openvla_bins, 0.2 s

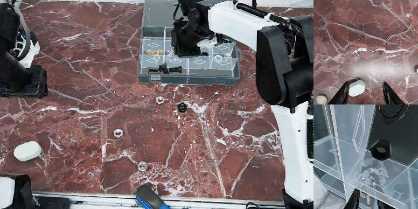R 58 -167 876, -31 17 93, 14 98 -14, 23. L -291 -30 684, 2 27 96, 100 4 -3, 49. Camera 708, 0 -53 -85

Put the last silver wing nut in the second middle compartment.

128 127 127 128 128 128 97 128 128 128 128 128 128 134
